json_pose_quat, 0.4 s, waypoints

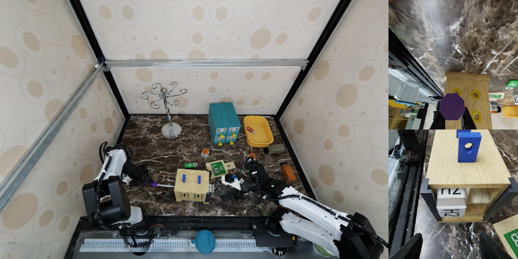R 138 -69 122, 6 84 -53, 100 -8 -2, 66. L 167 278 119, -14 -53 -84, 99 -9 -10, 17. Camera -137 68 883, 65 0 -76, 0 -100 1
{"right": {"position": [0.138, -0.069, 0.122], "rotation": [0.334, -0.647, -0.590, -0.349], "gripper": 0.066}, "left": {"position": [0.167, 0.278, 0.119], "rotation": [0.153, 0.699, 0.656, -0.240], "gripper": 0.017}}

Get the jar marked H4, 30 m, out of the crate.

{"right": {"position": [0.142, -0.032, 0.106], "rotation": [0.338, -0.645, -0.583, -0.359]}, "left": {"gripper": 0.000}}
